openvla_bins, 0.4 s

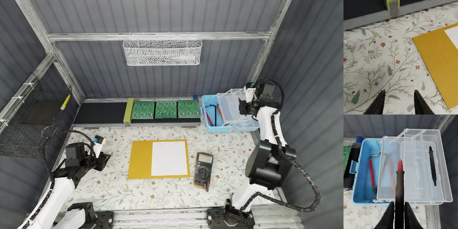R 371 -39 883, -1 -7 100, 100 -4 1, 12. L -331 202 844, 24 -7 97, 95 25 -21, 37. Camera 891, -1 -63 -78

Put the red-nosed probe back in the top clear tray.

147 108 165 126 134 136 0 128 128 128 128 128 128 107
